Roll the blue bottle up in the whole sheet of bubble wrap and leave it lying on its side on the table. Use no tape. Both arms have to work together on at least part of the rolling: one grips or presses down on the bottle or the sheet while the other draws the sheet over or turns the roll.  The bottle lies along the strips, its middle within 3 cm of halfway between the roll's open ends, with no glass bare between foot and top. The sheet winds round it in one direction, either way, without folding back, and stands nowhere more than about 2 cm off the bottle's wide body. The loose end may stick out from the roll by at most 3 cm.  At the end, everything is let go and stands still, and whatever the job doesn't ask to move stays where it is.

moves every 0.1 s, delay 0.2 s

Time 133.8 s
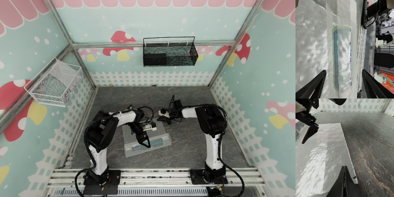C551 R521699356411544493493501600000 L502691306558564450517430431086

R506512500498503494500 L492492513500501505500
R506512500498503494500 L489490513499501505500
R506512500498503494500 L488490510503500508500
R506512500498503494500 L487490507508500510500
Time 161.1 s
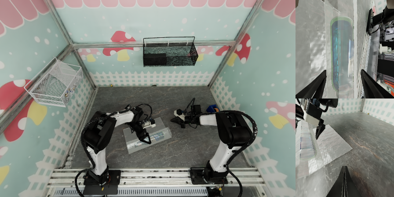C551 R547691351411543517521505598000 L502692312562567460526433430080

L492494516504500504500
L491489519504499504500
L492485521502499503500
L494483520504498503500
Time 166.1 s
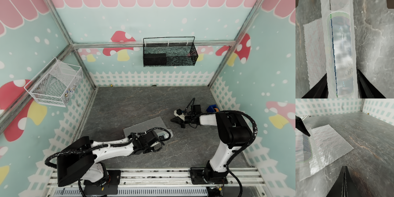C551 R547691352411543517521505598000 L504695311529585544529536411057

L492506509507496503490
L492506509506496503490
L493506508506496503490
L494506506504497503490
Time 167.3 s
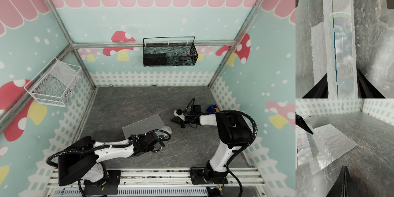C551 R547691352411543517521505598000 L503695316525580555532546417056

L498505495497501501490
L498506495497501501490
L498506495497501501490
R476503507500494498500 L498505495497501501490
R453506514500488497500 L497505495497501501490
R441510518500485496500 L497505495497501501490
R444513515498486495500 L497505495497501502490
R461516512496490495500 L498505495497501502490
R470516512496492495500 L497505495497501502490
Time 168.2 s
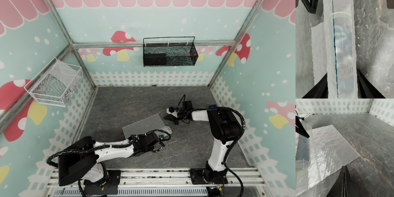C551 R532692357411545507508501600000 L503695316526580555532546417056

R479517508497494496500 L497505495497501502490
R483518504497495496500 L497505496497501502490
R489518498498496497500 L497505495497501502490
R493518497498498498500 L497505495497501501490
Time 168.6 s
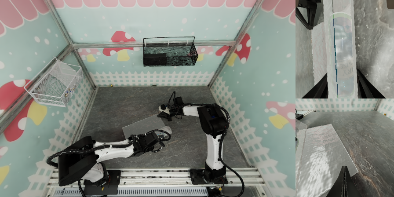C551 R522695363412548498500503600000 L503695316526580555532546418056

R496517496 L498504496
R497517497 L498504496
R497515497 L499504496
R498515496 L499504496
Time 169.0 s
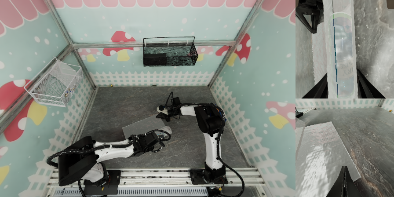C551 R520699363413549496498504600000 L503695316525580555532546418056

R499515495 L498501499494501499490
R499515494498500498500 L497497503490500498490
R500515494497500497500 L496493507483501495490
R500515494497500497500 L495489511479501494490
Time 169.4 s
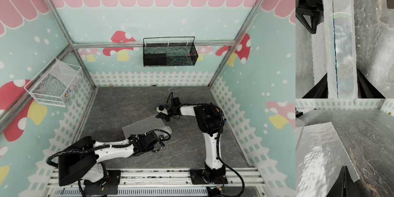C551 R519699363412547497497502600000 L503694316526580553533544417056

R501514493496500497500 L495488511477502494490
R501514494496500497500 L496487511478502494490
R502513493496501496500 L497485512479503493490
R503512494496501496500 L498483513479503491490
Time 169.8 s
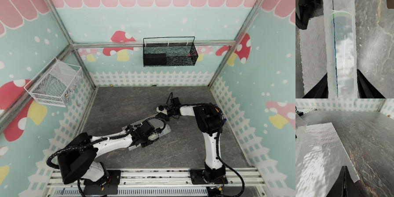C551 R518699364411546497496500600000 L502694318533589531538518409055

R504513494496501496500 L499481513480504490490
R505512495496501496500 L501481514481504489490
R505512495496501496500 L502483512480504489490
R505512495496501496500 L502485511480504488490
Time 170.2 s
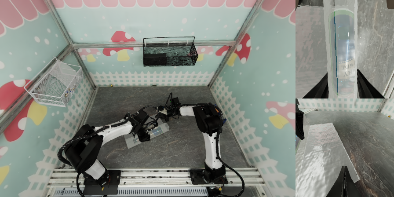C551 R518699363411546496495500600000 L499693320541591505539487409055

R505512495496501496500 L503487510479503488490
R505512495496501496500 L504488508479503487490
R505512495496502496500 L505489505480503488490
R505512495496502496500 L505491504483504489490
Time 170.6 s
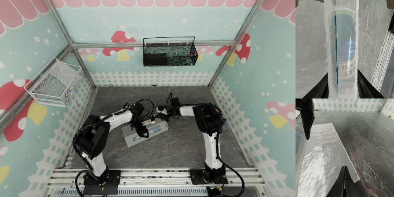C551 R518699363411545496495500600000 L498692323551584481538459417055

R505512496496502496500 L506494500487504491490
R505512496496502495500 L507497495491504492490
R505512497496502495500 L508498491497505495490
R506512498497502495500 L509499489501506497490
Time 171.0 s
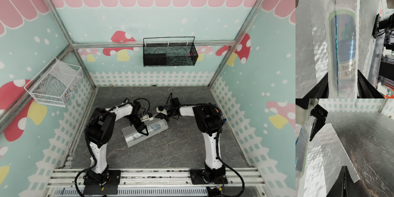C551 R518699363411545495495500600000 L498691324560571464534436431055

R506512499497502495500 L509500488504507498490
R506512500498503495500 L510501487504507498490
R506512502499503495500 L509503489506508499490
R507512504500503495500 L508505491508508500490
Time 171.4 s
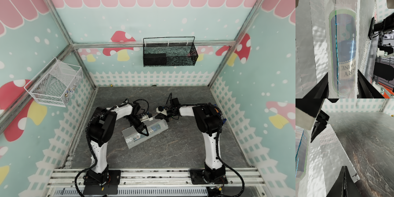C551 R517699361411544493494503600000 L499691323563567461534431437055

R507512505501504494500 L508508492510509501490
R507512506501504494500 L507512493512510501490
R507512507501504494500 L507511494512511501490
R507512508502504494500 L506511495512511501490
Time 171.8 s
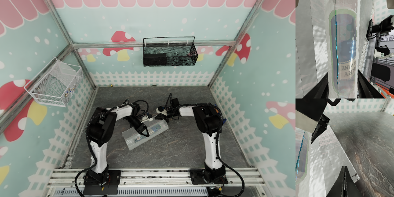C551 R517699360410544491493505600000 L500691321565565460535428440055

R507512508502504494500 L506511496513512502490
R507512509502504494500 L506511496513512502490
R507512509502504494500 L505511496513512502490
R507512509502504494500 L504511498513511502490
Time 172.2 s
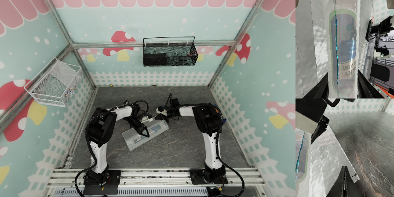C551 R517699360410543491493505600000 L500691321566564460535428440055

R507512508502504494500 L504511498513511502490
R507512509502504494500 L504511499513511502490
R507512509502504494500 L504511499513511502490
R507512509502504494500 L504510499514511502490
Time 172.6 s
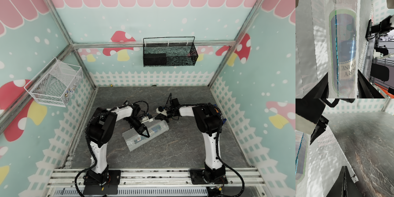C551 R517699360410543491493505600000 L500691320566564460534427441055

R507512509502504494500 L504510499514511502490
R507512509502504494500 L504510499513511502490
R507512509502504494500 L504510499514511502490
R507512509502504494500 L504510499514511503490
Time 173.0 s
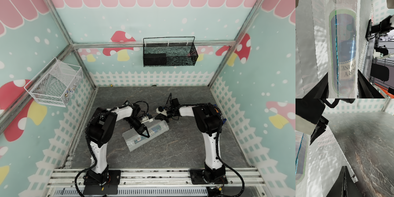C551 R517699360410543491493505600000 L500691320566564460534427441055

R507512509502504494500 L504510500514511503490
R507512509502504494500 L504509500514511502490
R507512509502504494500 L504509500514511502490
R508512509502504493500 L504509500514511502490
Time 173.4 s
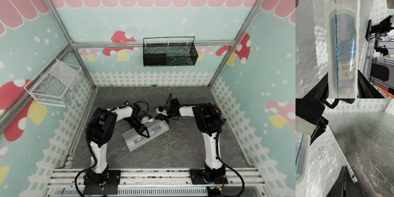C551 R517699360410543491492505600000 L500692320566564460534427441055

R508512509502504493500 L504509500514511502490
R507512509502504494500 L504509500514511502490
R507512509502504494500 L504508501513511502490
R507512509502504493500 L504508501513511502490
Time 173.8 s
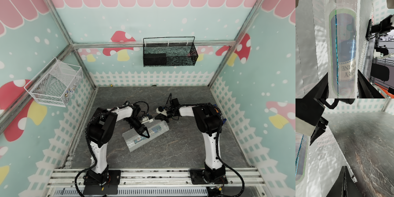C551 R517699360410543491492506600000 L500692320566564460534427440055

R507512509502504494500 L504508501513511502490
R507512509502504494500 L504508501513511502490
R507512509502504494500 L504507501513511502490
R507512509502504493500 L504508501513511502490
R507512509502504494500 L504507501513511502490
R508512509502504494500 L504507501513511502490
R507512509502504494500 L504507501513511502490
R508512509502504493500 L504507501513511502490
R508512509502504493500 L502501501511511501490
R508512509502504493500 L500494500509511500490
R508512509502504494500 L499491499509511500490
R507512509502504494500 L499489499508510500490
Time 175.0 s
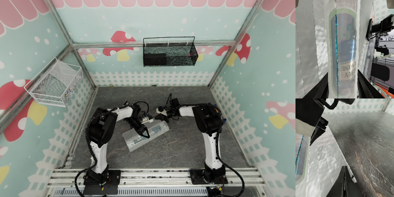C551 R517699360410543491492506600000 L500692319565564460534428440055

R507512509502504494500 L499489498508509499490
R508512509502505493500 L499489498508508499490
R508512509502505493500 L499489496509508499490
R508512510502505493500 L499490494510508500490
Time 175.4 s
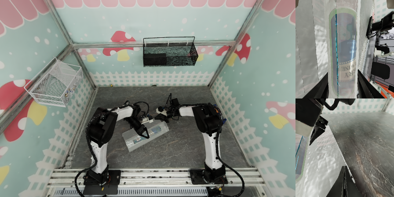C551 R517699360410543491492506600000 L500692319564565458533428439055

R508512510502505493500 L499490493511508500490
R509512510502505493500 L499490491511508500490
R510512511502505493500 L501492492512507500490
R510512511502505493500 L502495493513507501490
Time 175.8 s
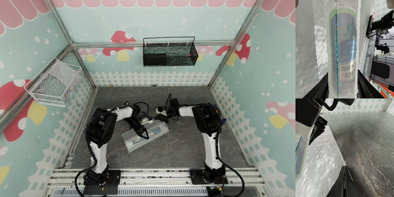C551 R516699359410543490492506599000 L499692317563565458533428439055

R510512511502505493500 L503497496514507501490
R510512511502505493500 L503499500514507501490
R510511511502505494500 L503501505514506501490
R510511511502505494500 L503503507514506501490
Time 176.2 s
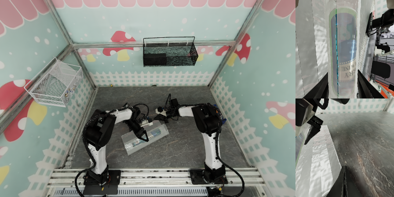C551 R516699359411543490491506599000 L499692314563565457533428438054

R510511511502505494500 L503505507514506501490
R510511511502505494500 L503507507514507501490
R510511511502505494500 L502507508515507501490
R510511511502505494500 L502506510515507502490
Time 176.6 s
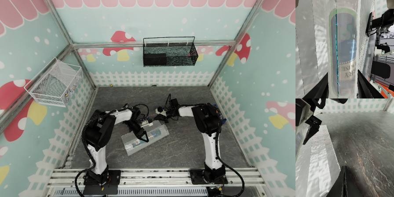C551 R516699359411544490491506599000 L499692313563565457532428439054

R510511511502505494500 L501506513516506502490
R510511511502505494500 L500506514516506502490
R510511511502505494500 L500506514516506502490
R510511511502505494500 L500506514516506503490
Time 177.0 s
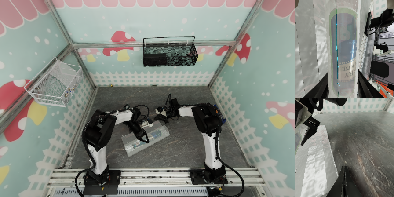C551 R516699359411544490491506599000 L499692311564564456532427440054

R510511511502505494500 L500505514516506502490
R510511511502505494500 L500505514514505502490
R510511511502505494500 L499504515514504502490
R510511511502505494500 L499503514512503501490
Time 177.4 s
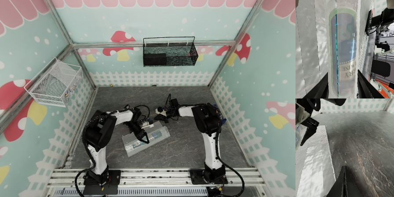C551 R516699359411544490491506599000 L500692311562565456531428437055

R510511511502505494500 L500502512510502501490
R510511511502505494500 L501501511508502500490
R510511511502505494500 L502499509506501499490
R510511511502505494500 L502499508504500498490
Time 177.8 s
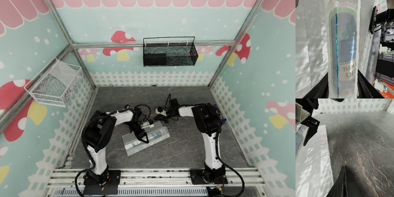C551 R516699359411544490491506599000 L499694312559569459531433432054

R510511511502505494500 L502499507504500498490
R510511511502505494500 L502499507503500498490
R510511511502505494500 L502499506503500498490
R510511511502505494500 L503500506
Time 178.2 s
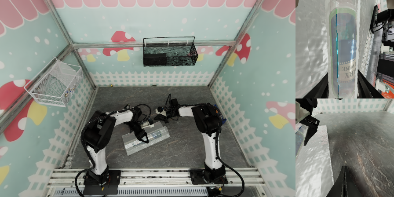C551 R516699359411544490491506599000 L499694313559570460531435431054

R510511511502505494500 L503499505
R510511511502505494500 L503499505
R510511511502505494500 L503500504
R510511511502505494500 L503499504
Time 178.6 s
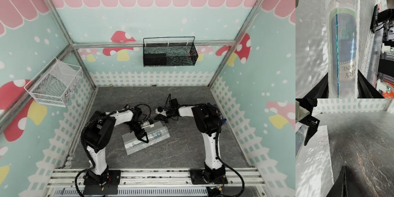C551 R516699359411544490491506599000 L499694313558571461530436429054

R510511511502505494500 L503499503
R510511511502505494500 L502500503
R510511511502505494500 L502500503
R510511511502505494500 L502500503
R510511511502505494500 L503499502
R510511511502505494500 L503500502
R510511511502505494500 L502500502
R510511511502505494500 L502500502
R510511511502505494500 L502500501
R510511511502505494500 L503500501
R510511511502505494500 L502500501
R510511511502505494500 L502500501
R510511511502505494500 L502500501
R510511511502505494500 L502500500
R510511511502505494500 L502500500
R510511511502505494500 L502500500
R510511511502505494500
R509502508502505494500
R508493506502505494500 L502500499498498499490
R507489504502505494500 L502500499497498499490
R508484502502505494500 L502500499497498499490
R511482499502505495500 L501500499497498499490
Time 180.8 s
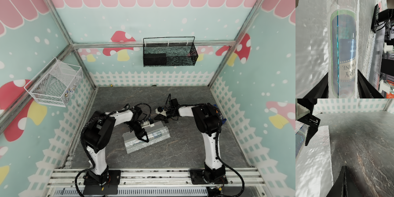C551 R516699359411544490492506600000 L499694314559572462529438427054

R512480497502505497500 L501500499497498499490
R518478495502506500500 L501500498497498499490
R523477496503507501500 L501500498497499500490
R530476497503508503500 L501500498497499500490
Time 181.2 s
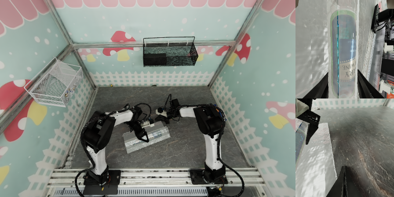C551 R518699357413549493495506600000 L499694315559572462528438427054

R536474500504509504500 L502500498497498499490
R543474499505510506500 L501500498496498500490
R547473500507511507500 L501500497496498500490
R552473498507511507500 L500500497496498500490
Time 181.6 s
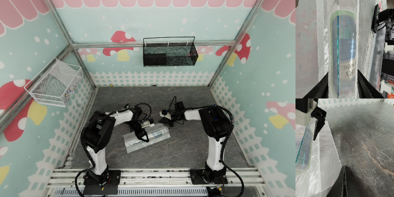C551 R527699352414550498503509600000 L499694315559572463528439426054

R553471498509511508500 L500500497496498500490
R536471503510507507500 L500500497496498500490
R517471506511502506500 L500500497496498500490
R503471509512499505500 L500500497496499500490
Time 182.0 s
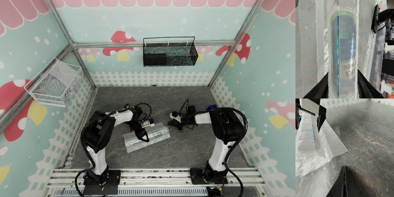C551 R544699348413549509517513598000 L499694315559572463528439426054

R499471508511498505500 L500500496496499500490
R499471509511498505500 L500500496497499501490
R499471508511498505500 L499500496
R499472508510498505500 L499500496
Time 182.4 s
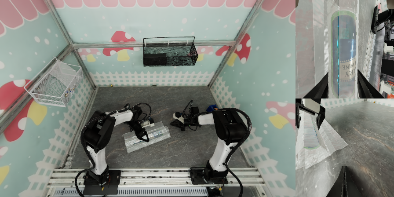C551 R547699348413548511520512597000 L500694315560571463528438427054

R498477506508498505500 L499500496
R498486505505499504500 L499500496
R500493504503500502500 L499500497
R501497504 L498500497
